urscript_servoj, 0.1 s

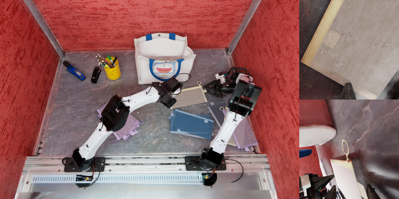R joints -28 136 98 -66 -59 -16, 421 -367 37, 28 81 -52, -18 -49 -86, 40. L joints -52 142 120 -46 -1 -2, 349 -142 16, 24 -27 -93, -76 -65 0, 0. Camera -142 -30 982, 47 0 -88, -1 -100 -1
servoj([-0.4911, 2.3760, 1.7068, -1.1538, -1.0334, -0.2866]) # right
rq_move(147) # right
servoj([-0.9134, 2.4762, 2.0970, -0.8091, -0.0148, -0.0366]) # left
rq_move(255) # left

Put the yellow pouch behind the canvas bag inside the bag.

servoj([-0.4972, 2.3761, 1.6809, -1.1226, -1.0347, -0.2843]) # right
servoj([-0.9140, 2.4913, 2.1054, -0.8195, -0.0149, -0.0375]) # left
